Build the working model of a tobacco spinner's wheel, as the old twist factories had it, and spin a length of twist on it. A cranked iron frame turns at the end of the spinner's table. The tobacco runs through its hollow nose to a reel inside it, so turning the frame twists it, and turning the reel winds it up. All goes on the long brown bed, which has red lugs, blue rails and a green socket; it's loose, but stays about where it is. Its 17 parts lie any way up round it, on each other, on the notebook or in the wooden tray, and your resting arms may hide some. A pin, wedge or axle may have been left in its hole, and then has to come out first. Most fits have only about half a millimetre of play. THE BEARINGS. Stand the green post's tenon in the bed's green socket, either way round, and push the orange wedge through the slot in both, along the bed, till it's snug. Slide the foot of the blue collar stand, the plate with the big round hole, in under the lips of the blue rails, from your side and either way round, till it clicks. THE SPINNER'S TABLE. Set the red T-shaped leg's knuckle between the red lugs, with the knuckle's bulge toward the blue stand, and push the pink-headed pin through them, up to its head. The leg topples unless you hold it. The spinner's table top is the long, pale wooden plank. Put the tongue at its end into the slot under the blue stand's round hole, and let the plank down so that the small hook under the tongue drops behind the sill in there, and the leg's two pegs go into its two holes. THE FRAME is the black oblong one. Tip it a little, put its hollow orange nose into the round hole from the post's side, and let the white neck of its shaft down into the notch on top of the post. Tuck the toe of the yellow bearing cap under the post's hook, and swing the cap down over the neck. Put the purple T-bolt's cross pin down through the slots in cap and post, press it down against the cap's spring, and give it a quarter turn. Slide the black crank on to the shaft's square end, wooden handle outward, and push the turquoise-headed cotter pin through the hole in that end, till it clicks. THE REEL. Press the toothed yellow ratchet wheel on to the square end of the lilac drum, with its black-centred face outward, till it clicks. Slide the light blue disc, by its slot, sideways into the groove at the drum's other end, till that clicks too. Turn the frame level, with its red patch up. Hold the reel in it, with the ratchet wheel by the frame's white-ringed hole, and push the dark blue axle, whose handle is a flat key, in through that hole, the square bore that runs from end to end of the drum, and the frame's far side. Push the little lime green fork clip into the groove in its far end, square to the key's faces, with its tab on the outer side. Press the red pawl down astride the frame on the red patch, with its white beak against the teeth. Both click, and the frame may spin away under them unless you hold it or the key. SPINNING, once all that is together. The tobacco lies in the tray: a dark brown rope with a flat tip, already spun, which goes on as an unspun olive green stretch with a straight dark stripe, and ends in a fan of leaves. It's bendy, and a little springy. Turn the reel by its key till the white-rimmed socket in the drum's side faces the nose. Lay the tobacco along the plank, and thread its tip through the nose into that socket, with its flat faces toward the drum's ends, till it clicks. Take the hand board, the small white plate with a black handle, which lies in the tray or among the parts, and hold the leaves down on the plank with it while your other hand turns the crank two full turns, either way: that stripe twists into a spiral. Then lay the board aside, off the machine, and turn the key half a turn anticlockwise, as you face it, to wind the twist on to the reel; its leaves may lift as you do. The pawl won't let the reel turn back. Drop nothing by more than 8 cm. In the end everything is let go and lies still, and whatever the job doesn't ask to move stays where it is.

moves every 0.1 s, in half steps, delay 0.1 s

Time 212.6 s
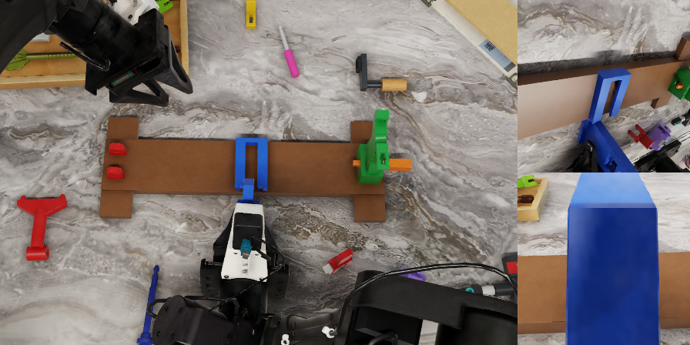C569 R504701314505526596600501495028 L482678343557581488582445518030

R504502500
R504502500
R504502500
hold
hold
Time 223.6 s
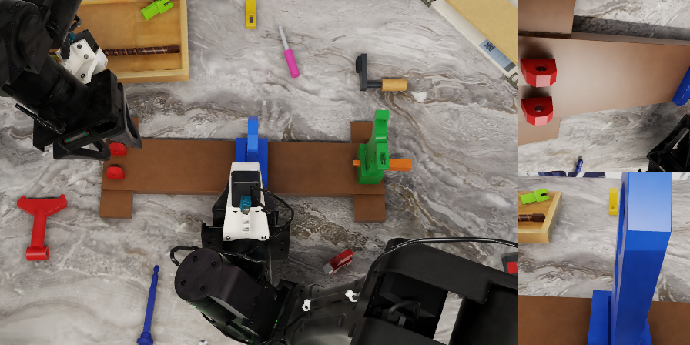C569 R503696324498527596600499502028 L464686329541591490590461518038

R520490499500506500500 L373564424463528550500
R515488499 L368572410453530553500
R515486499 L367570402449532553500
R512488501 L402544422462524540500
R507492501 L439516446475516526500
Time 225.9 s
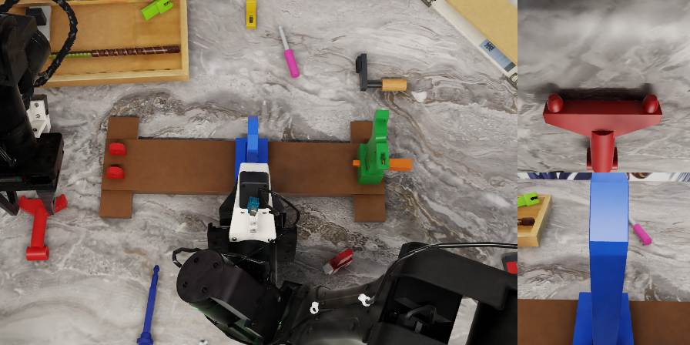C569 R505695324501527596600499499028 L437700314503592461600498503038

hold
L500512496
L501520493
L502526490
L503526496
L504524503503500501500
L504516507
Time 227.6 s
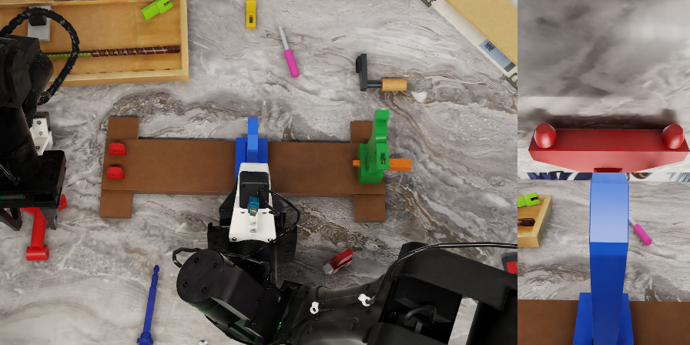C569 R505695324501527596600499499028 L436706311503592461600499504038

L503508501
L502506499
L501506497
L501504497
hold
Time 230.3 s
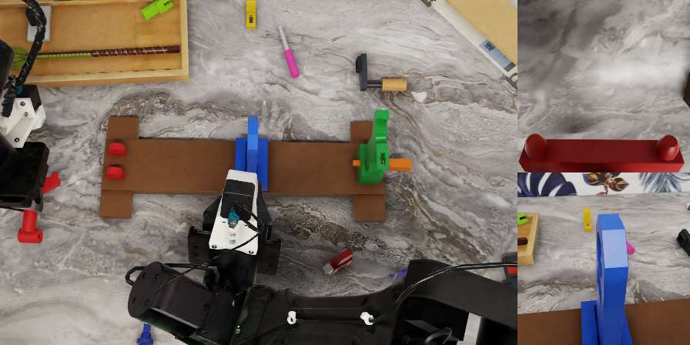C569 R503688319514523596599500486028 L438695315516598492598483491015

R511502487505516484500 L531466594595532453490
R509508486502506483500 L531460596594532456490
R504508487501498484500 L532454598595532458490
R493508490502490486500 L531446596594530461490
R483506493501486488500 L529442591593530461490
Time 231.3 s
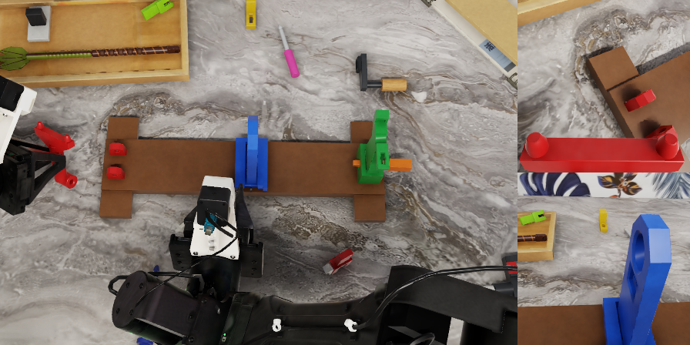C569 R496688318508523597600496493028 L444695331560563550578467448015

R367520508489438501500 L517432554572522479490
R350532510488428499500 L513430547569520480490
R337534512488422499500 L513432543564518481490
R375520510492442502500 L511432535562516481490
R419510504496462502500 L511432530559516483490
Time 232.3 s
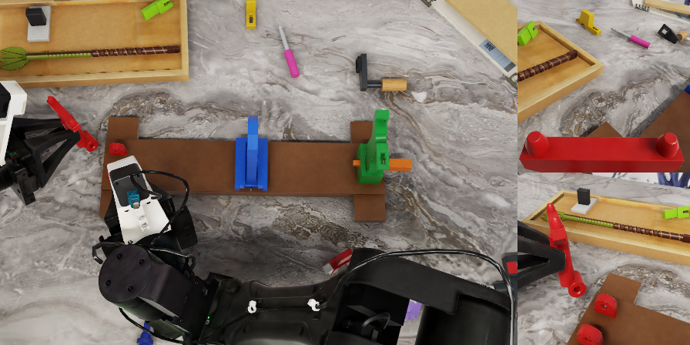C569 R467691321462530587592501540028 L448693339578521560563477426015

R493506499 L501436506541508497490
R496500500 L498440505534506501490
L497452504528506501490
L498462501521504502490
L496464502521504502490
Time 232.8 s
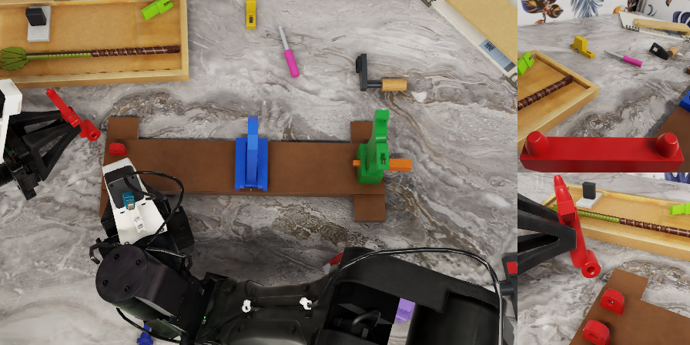C569 R466692321461531587591500541028 L449689340579513559561483422015

L496468502519504502490
L499472503517502502490
L499480503512502501490
L501486502507500501490
L501494502
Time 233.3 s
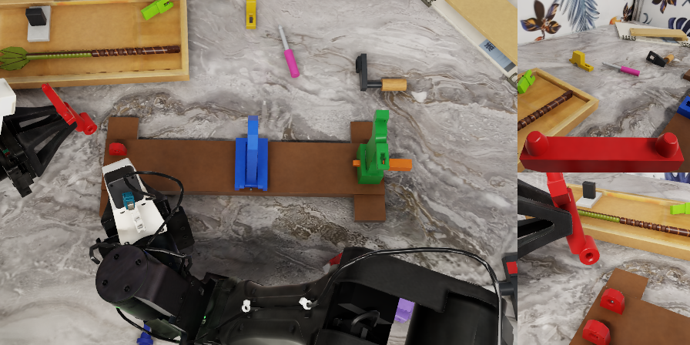C569 R466692321461531587591500541028 L448685340580509559560490420015

hold
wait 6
L499502503
L499502503
L496502502
L498502501
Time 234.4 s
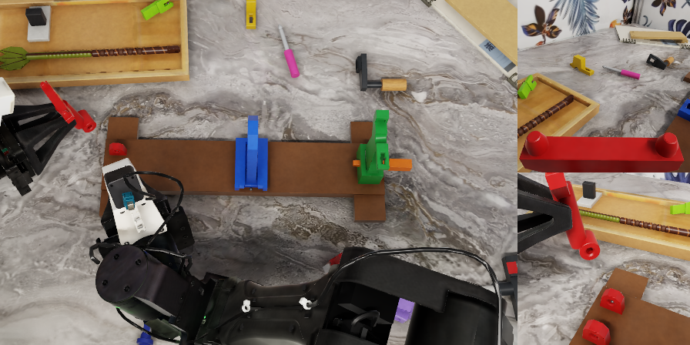C569 R466692321461531587591500541028 L448684340580508559560491421015

hold
L503502501496504506490
L503500501497506511490
L505498502498510514490
L508500498498514517490
L511510495493516517490
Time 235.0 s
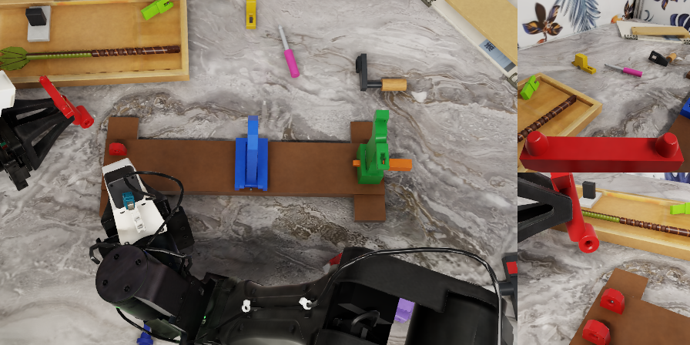C569 R466692321461531587591500541028 L448683341580512559560493420015

L514512488490518516490
L517512485490522516490
L519512481491524514490
L520508478491528514490
L521508476492528511490
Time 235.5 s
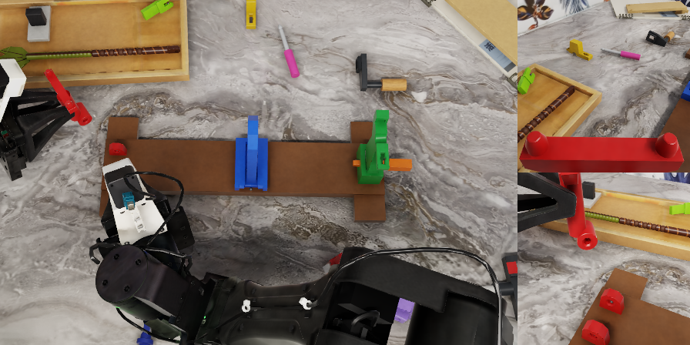C569 R466692321461531587591500541028 L449683342582524552554497416015

L522502473494530510490
L523500470495532507490
L524498468495534507490
L526494467496536505490
L528496463494536501490
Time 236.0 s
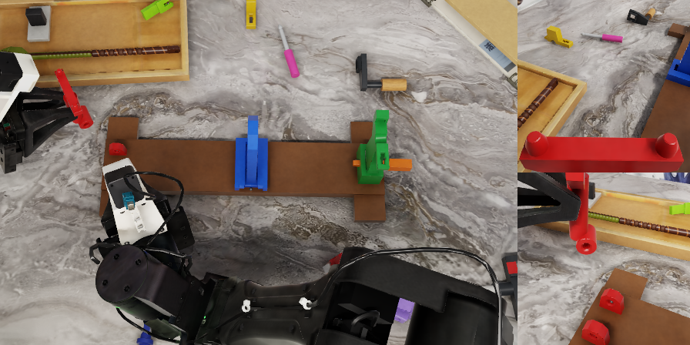C569 R466692321461531587591500541028 L450683342585533541543500410015

L528502459493536499490
L527506457491538496490
L527504457491538491490
L528496459492538488490
L529492456493536486490
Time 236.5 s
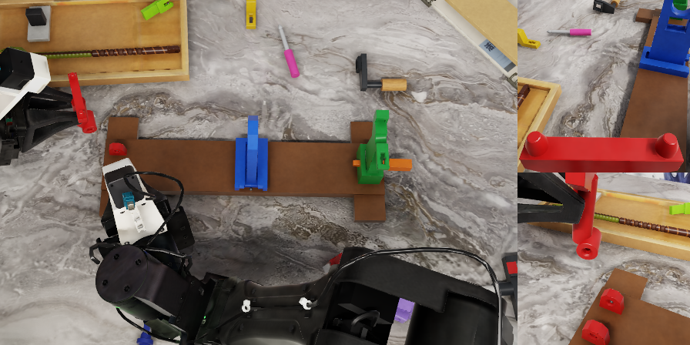C569 R466692321461531587591500541028 L453682340589538525526502403015

L531488455493536481490
L529486456494534479490
L527490457493532474490
L526490459493530472490
L523494466492520475490
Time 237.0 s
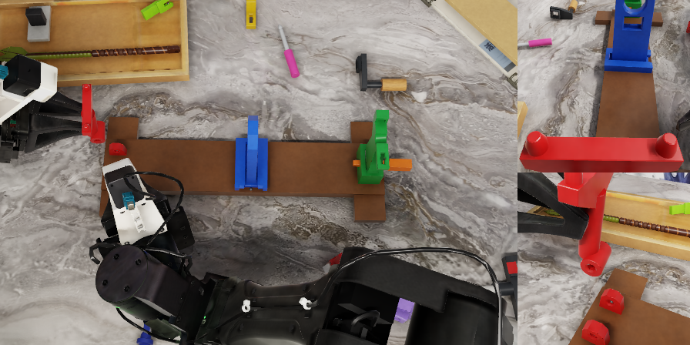C569 R466692321461531587591500541028 L456683336593536506505504400015

L519496472492510480490
L515496477491504482490
L514502484490500485490
L512508485487498484490
L512514485486498485490
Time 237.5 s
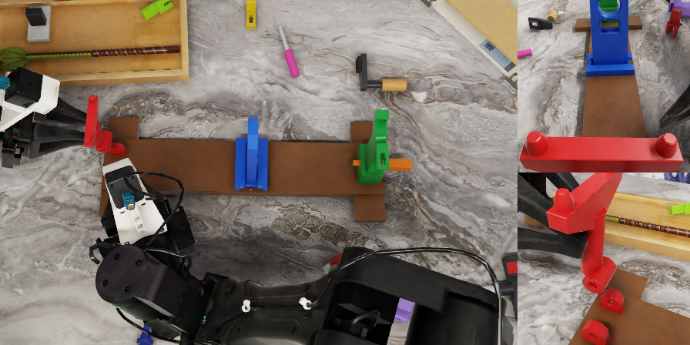C569 R466692321461531587591500541028 L457684333595532499497506400015

L512510489486498487490
L512506492488498486490
L512500492488498486490
L511500490488498486490
L511500490486498487490
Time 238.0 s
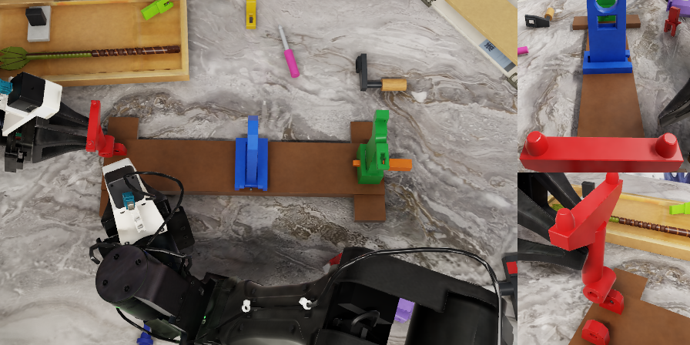C569 R466692321461531587591500541028 L457686333595532499497505400015

L511498490486498487490
L509498491487498489490
L507496492491498491490
L504494494493498495490
L503496496
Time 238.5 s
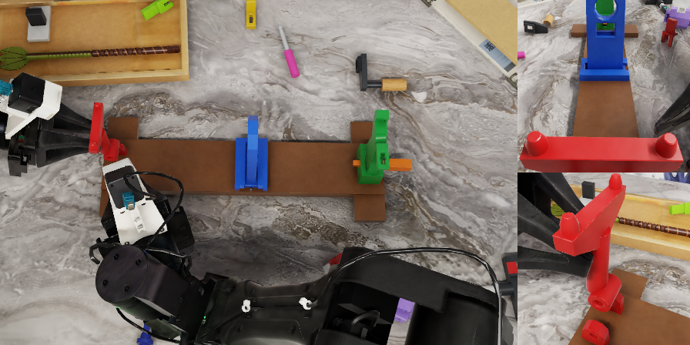C569 R466692321461531587591500541028 L459686332596526498498501400015

hold
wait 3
L499506498
L498512496
L498512496
L498510501
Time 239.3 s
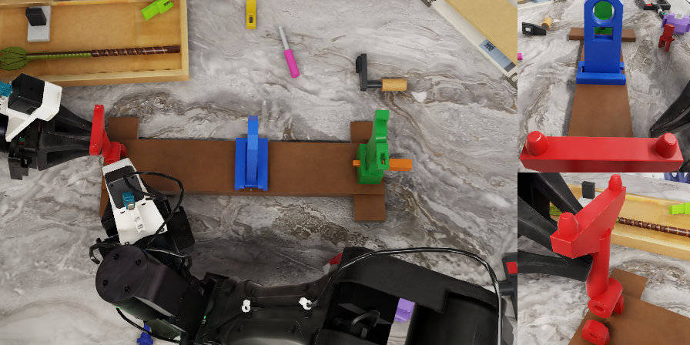C569 R466692321461531587591500541028 L459686331597525498498498400015

L497510504
L498512505
L498514505
L498514505
L497512504
L497510504
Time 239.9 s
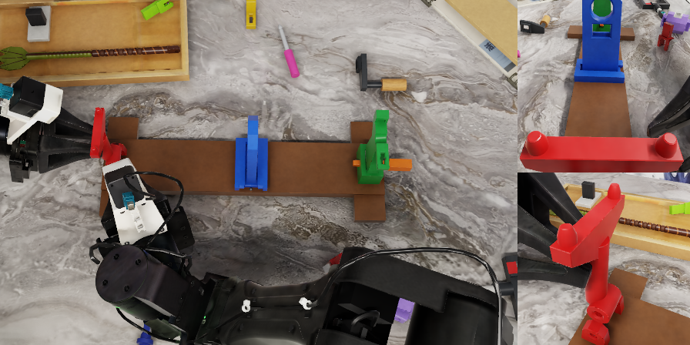C569 R466692321461531587591500541028 L459687331597525498498498400015

L498510505
L498510505
L498510505
L497506504
L497504504
L498504501
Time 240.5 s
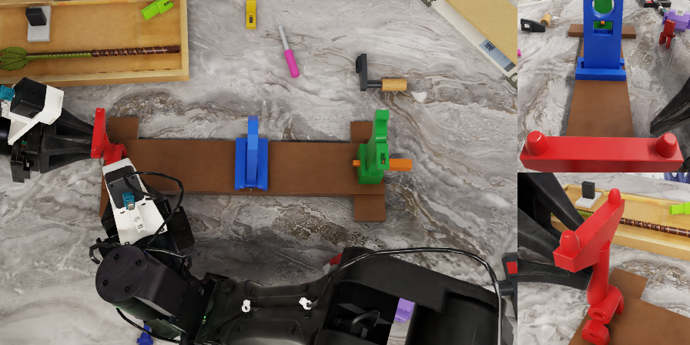C569 R466692321461531587591500541028 L459688331597525498498499400015

hold
hold
hold
hold
L497508499
L498512501
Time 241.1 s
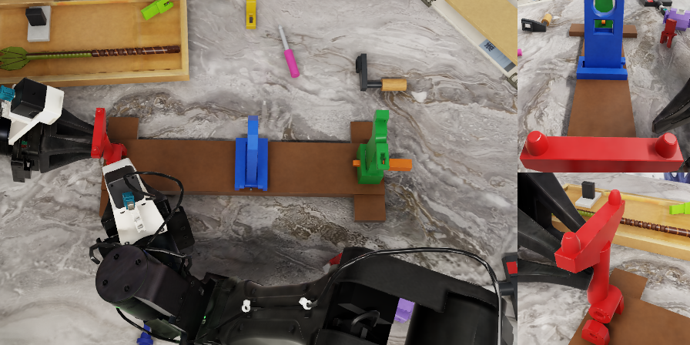C569 R466692321461531587591500541028 L459688331597525498498500400015

L500516500
L499518498
L499518498
L500516500
L500510500
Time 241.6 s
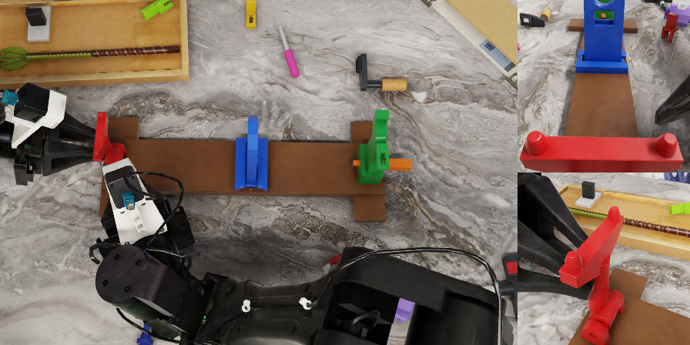C569 R466692321461531587591500541028 L459692331597525498498499400015

L500504500
hold
hold
R501468502500500500507
R501434502500500500507
R503402501
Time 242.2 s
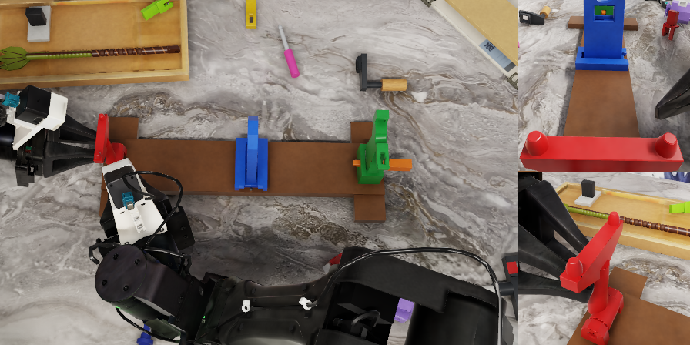C569 R466692321462532587591499541033 L459692331597526498498499400015

R500372500503500505500
R501362502502500508500
R505374502
R519400506
R527414509
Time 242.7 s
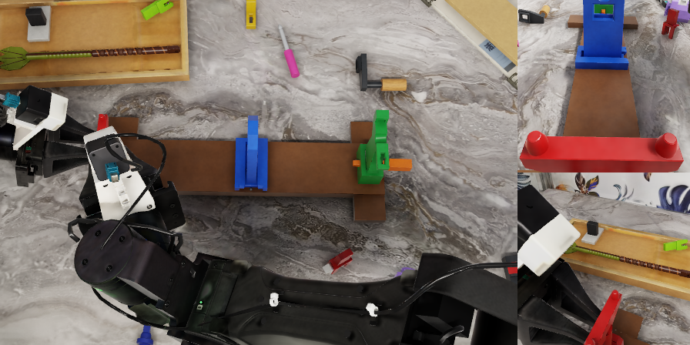C569 R465672321461530587591502541035 L459692331597526498498500400015

R540436522495502494500
R549446533488502495500
R559462544484502495500
R565474548482500496500
R547482530486498498500
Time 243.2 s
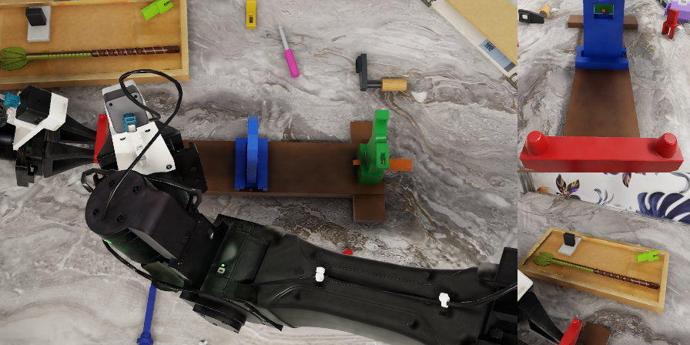C569 R473663329467536587593499536035 L459692331597526498498499400015

R544488529486496498500
R548490532484496499500
R537484524487496502500
R547478534487498502500
R548476536487498505500
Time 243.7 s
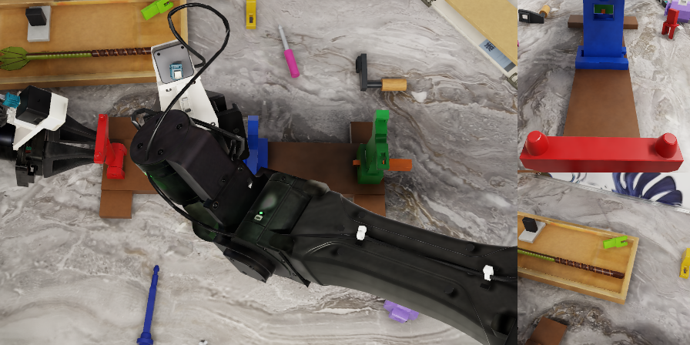C569 R485666339473547584595498532035 L459692331597526498498499400015

R536474526489496505500
R543474532488498504500
R547476534487496502500
R536474526490496503500
R543476532489496501500
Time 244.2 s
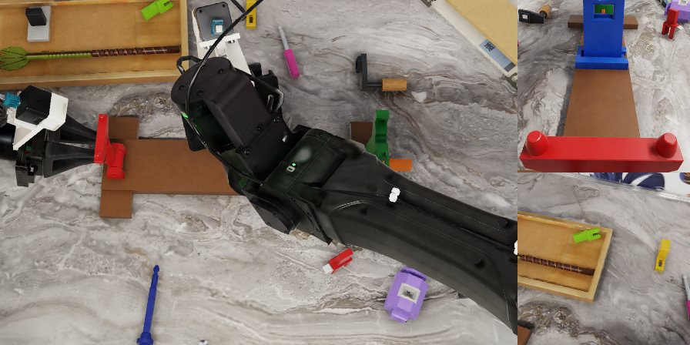C569 R494667347476554581596499529035 L459692331597526498498499400015

R547478534488496499500
R535478525492494502500
R541482531489496501500
R547492534486494498500
R533488528488494499500
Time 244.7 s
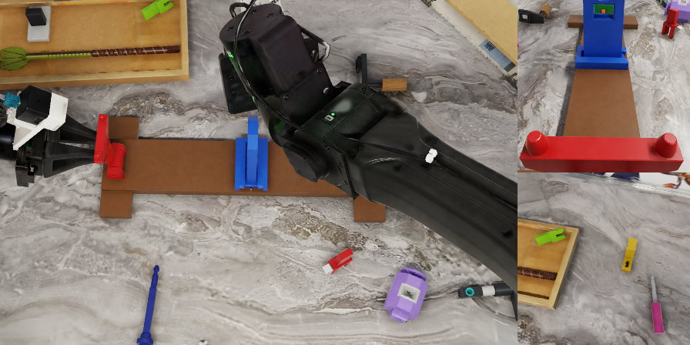C569 R505666356479561577597500526035 L459692331597526498498499400015

R540498534487496497500
R542516534484494495500
R529520526484494495500
R532526526484494495500
R531530525482496496500
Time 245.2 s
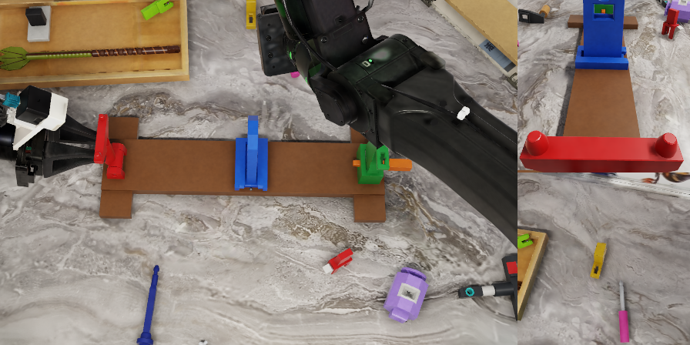C569 R515666364483566574597500522035 L459692331597526498498499400015

R524548521487494496500
R520562517490494498500
R510580506494492501500
R498592501496492502500
R491572500499492503500
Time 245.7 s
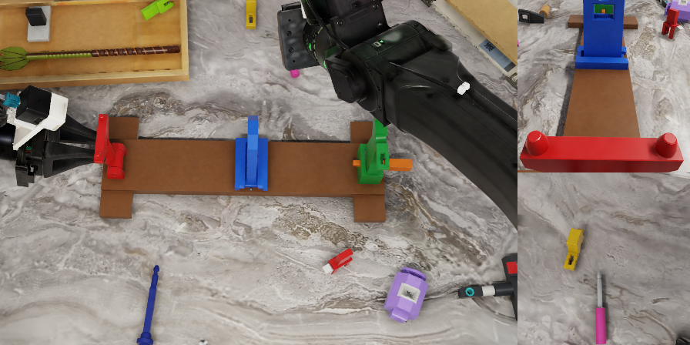C569 R521676368485571569598499522035 L459692331597526498498499400015

R488562504502492504500
R489550505505494504500
R489552505505494504500
R492542502504494503500
R493538499504494503500
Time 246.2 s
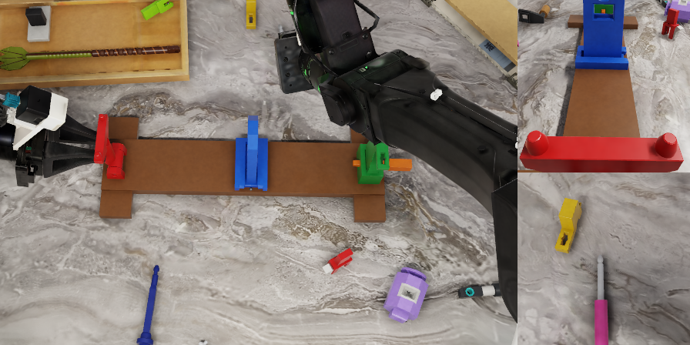C569 R520689368485572567597499523035 L459692331597526498498499400015

R493530499505496504500
R494530501505496504500
R495532498
R495530498
R494526496
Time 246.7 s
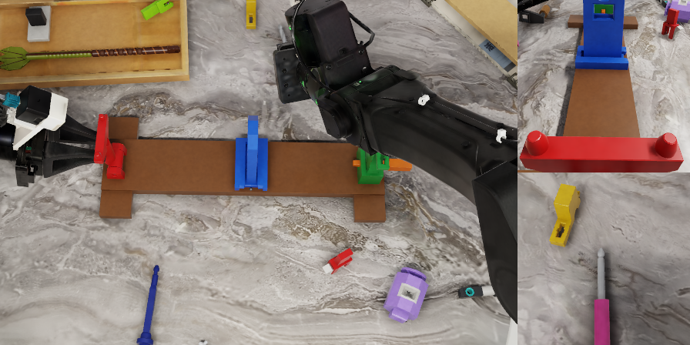C569 R520695368484571569597499523035 L459692331597526498498499400015

R495524496
R497526495
R497524495
R497520495
R496514493
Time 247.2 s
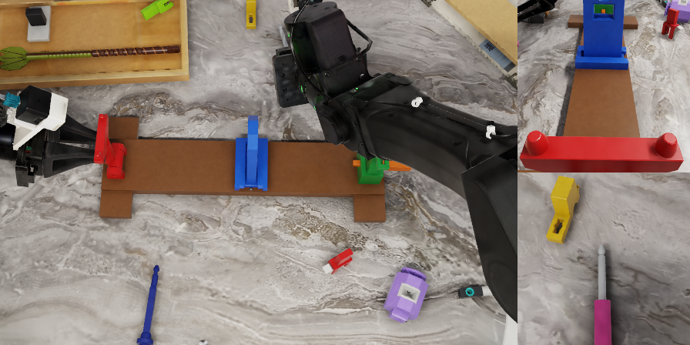C569 R520698369484570569597500523035 L459692331597526498498499400015

R496512493
R498512492
R498512492
R498510492
R496504497
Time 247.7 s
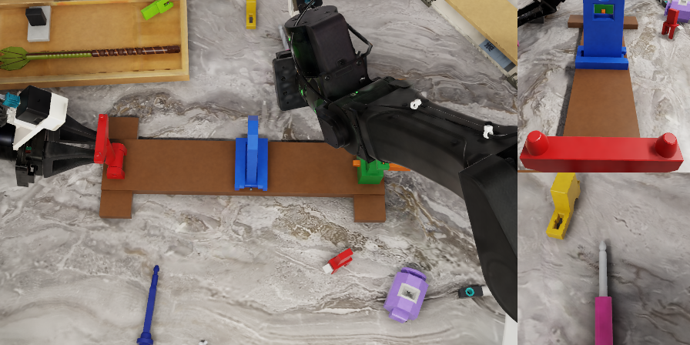C569 R520699368483570569597500524035 L459692331597526498498499400015

hold
hold
hold
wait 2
R499514512497500499500
R496526522
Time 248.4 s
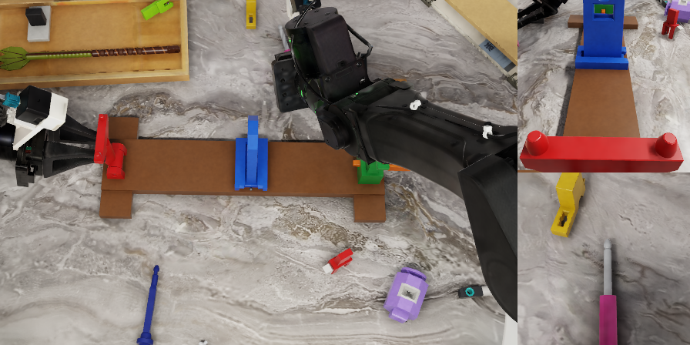C569 R519699368482571569597501525035 L459692331597526498498499400015

R495524525
R490512530503498501500
R487494531506498504500
R486488534509498504500
R487490531506498504500
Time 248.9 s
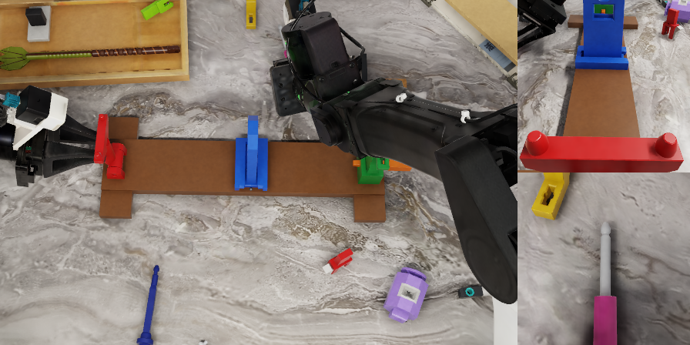C569 R519707370483573566597500526035 L459692331597526498498500400015

R490492528505498502500
R490490525
R492490524
R492494524
R493494522
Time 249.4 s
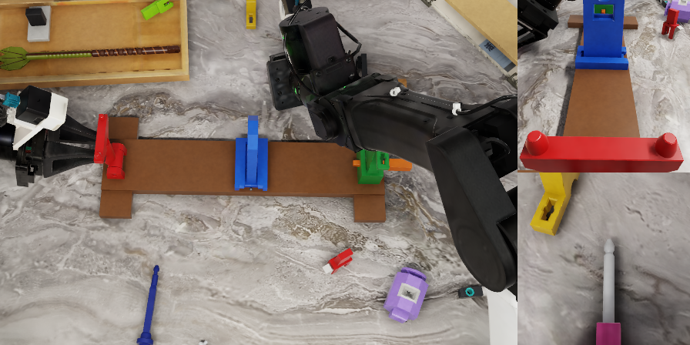C569 R518708373482572567596500527035 L459692331597526498498500400015

R495494516
R497494511
R497494508
R497494508
R498496505
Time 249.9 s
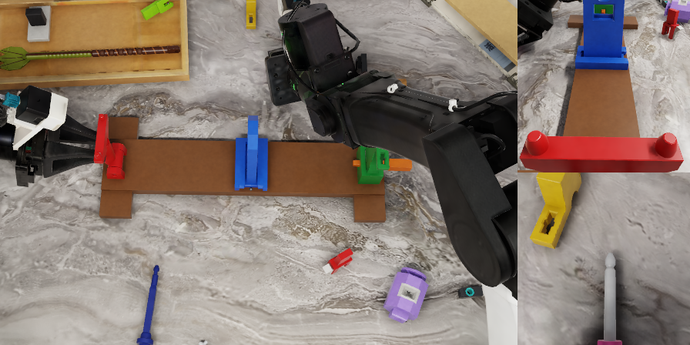C569 R517708375481571567596500527035 L459692331597526498498500400015

R499496503
R501496502
hold
hold
R500498500501500502465
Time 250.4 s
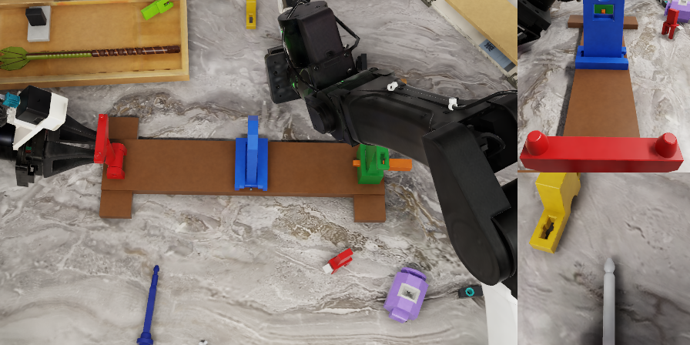C569 R518708375482572567596500527035 L459692331597526498498500400015

R498498501501500502465
R498498501501500502486
R500498500501500502490
R500498500501500502490
R500498500501500502490
hold
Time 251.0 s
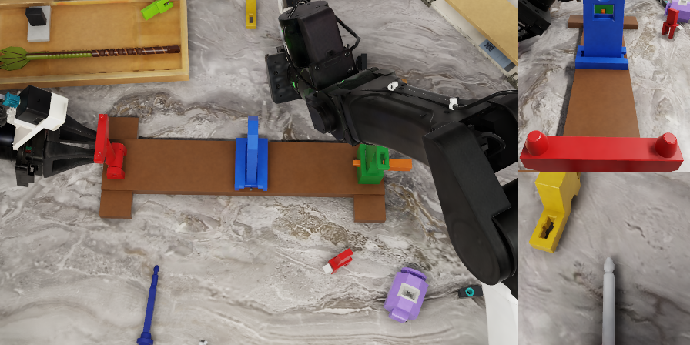C569 R518708375481572567596500527011 L459692331597526498498500400015

hold
hold
hold
hold
hold
hold
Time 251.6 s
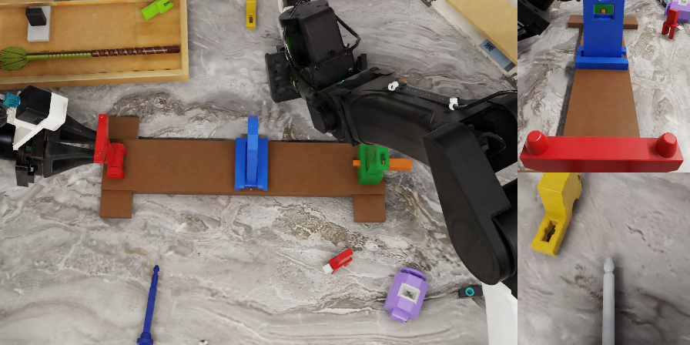C569 R517708376481571568596501527011 L459692331597526498498500400015

hold
R499464498
R499426498
R495404494495496494490
R490386494492494488490
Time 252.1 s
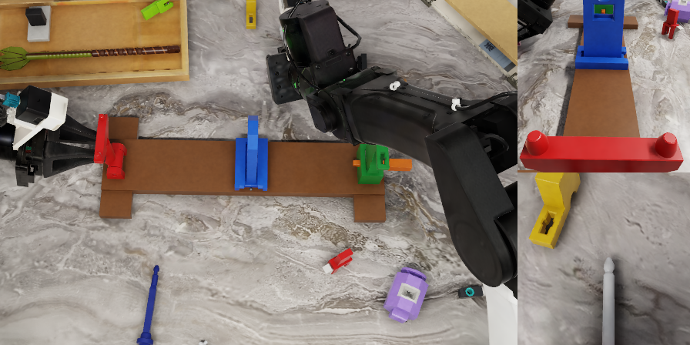C569 R518705374482573565596500527011 L459692331597526498498500400015

R485388488489490483490
R489410474482488473490
R491432457475486468490
R492442450472486463490
R494450449472486463490
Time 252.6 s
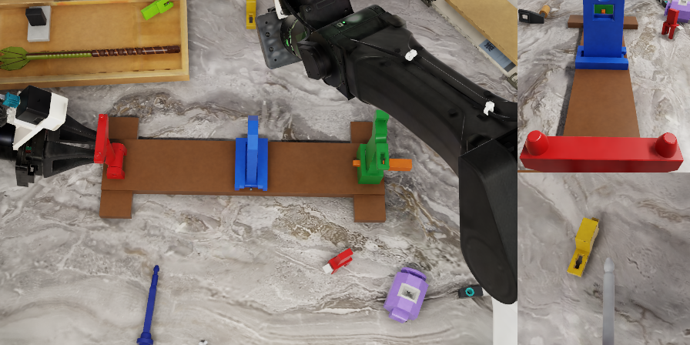C569 R514687375484578561594494532011 L459692331597526498498500400015

R497462450471488461490
R484472443469502475490
R471478434469516489490
R446474422474536511490
R427462419481554528490
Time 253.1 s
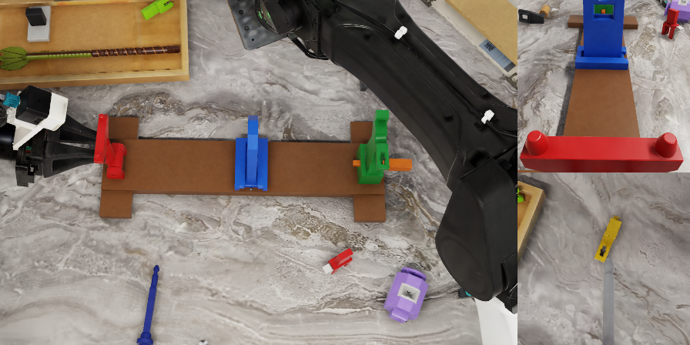C569 R506672368489585552594492534011 L459692331597526498498500400015

R423474416486560534490
R427488419491560534490
R446524413496546518490
R460540408505534504490
R467548400514524497490
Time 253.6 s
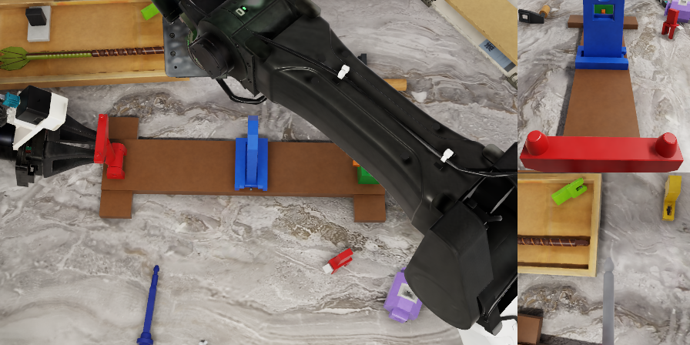C569 R490673353487586550599509510011 L459692331597526498498500400015

R461532403524518499490
R455520408530516502490
R453518414533516503490
R457524416533516503490
R461530415531516500490
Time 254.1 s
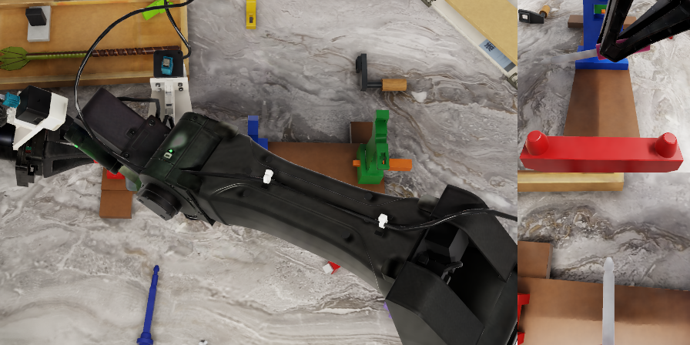C569 R480689329494583555600502507011 L459692331597526498498500400015

R462536414531516500490
R461546412531516495490
R484546443523514493490
R505534475517514489490
R505510504512512494490
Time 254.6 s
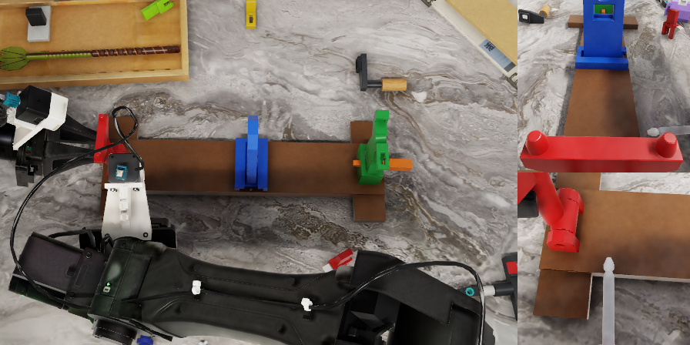C569 R470697309494575565600503506011 L459692331597526498498500400015

R498500519512512494490
R485506514510508493490
R480510510509506491490
R480512506508504489490
R480510506508504489490
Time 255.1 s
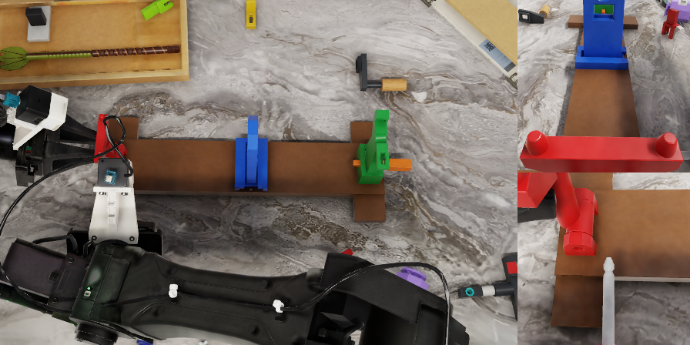C569 R465700311495573568600505501011 L459692331597526498498500400015

R479510504506504490490
R479512499506502490490
R489508497505502488490
R503506496507502487490
R512502496507502487490
